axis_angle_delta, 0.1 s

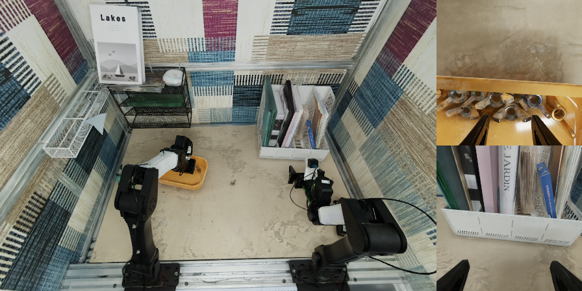R 377 -316 110, 97 -2 -22, -1 -100 3, 89. L 442 204 29, 36 -8 -93, -20 -98 0, 49. Camera -106 52 891, 62 0 -78, -2 -100 -1

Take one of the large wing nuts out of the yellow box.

right position: 0.0 0.0 0.0
left position: 0.3 -0.1 -0.6; rotation: -0.11 -0.99 -0.12 0.7; gripper: 5.0
